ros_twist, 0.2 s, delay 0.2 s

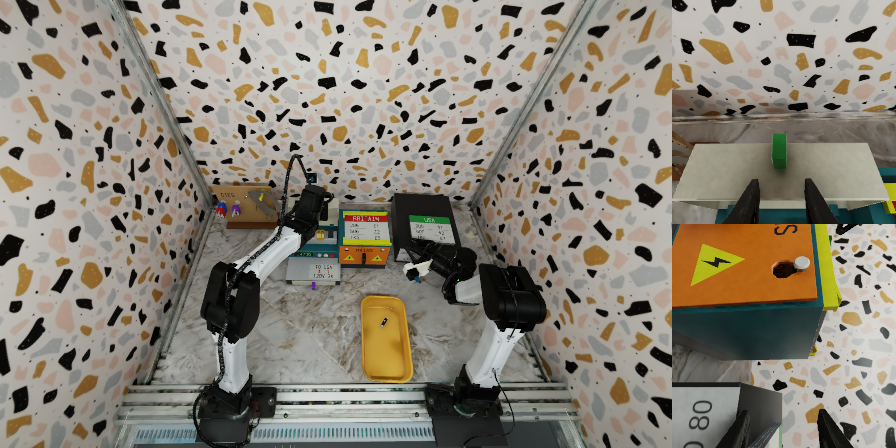R 441 -214 124, 71 70 -7, 11 -1 99, 47. L 545 117 228, 89 -2 -46, -2 -100 0, 31. Camera -100 59 905, 63 -2 -78, -1 -100 2

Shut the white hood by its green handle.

right_twist: {linear: {x: 0.003, y: 0.002, z: -0.007}, angular: {x: 0.00, y: 0.01, z: 0.02}}
right_gripper: {position: 0.046}
left_twist: {linear: {x: 0.000, y: 0.000, z: 0.000}, angular: {x: 0.00, y: 0.00, z: 0.00}}
left_gripper: {position: 0.032}
